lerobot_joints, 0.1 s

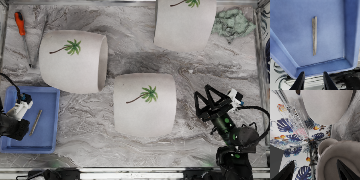R joints -4 58 14 42 -35 101, 316 -231 201, 86 51 -3, -14 16 -98, 75. L joints 23 83 61 -72 -4 42, 197 401 98, -10 4 -99, -32 -95 0, 34. Camera 199 5 902, 17 -2 -98, 0 -100 2
{"right_j1.pos": -3.5, "right_j2.pos": 57.8, "right_j3.pos": 13.8, "right_j4.pos": 42.0, "right_j5.pos": -34.7, "right_j6.pos": 100.6, "right_grip.pos": 80, "left_j1.pos": 22.9, "left_j2.pos": 83.3, "left_j3.pos": 60.6, "left_j4.pos": -71.7, "left_j5.pos": -4.0, "left_j6.pos": 41.7, "left_grip.pos": 36}

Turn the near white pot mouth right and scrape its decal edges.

{"done": true}
